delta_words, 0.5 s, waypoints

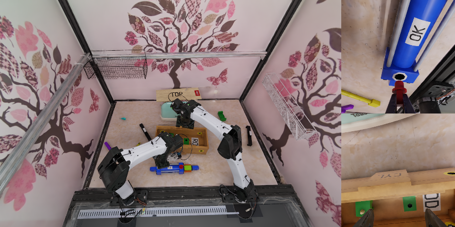R 84 740 502, 3 97 25, 98 1 -17, 62. L -75 790 273, -24 97 -7, 29 0 -96, 6. Camera 888, -1 77 64, 100 1 0

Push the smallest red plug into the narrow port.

R right 0 tipaway 0 open 1 L left 2 down 4 near 2 tipnear 1 tipleft 3 close 6
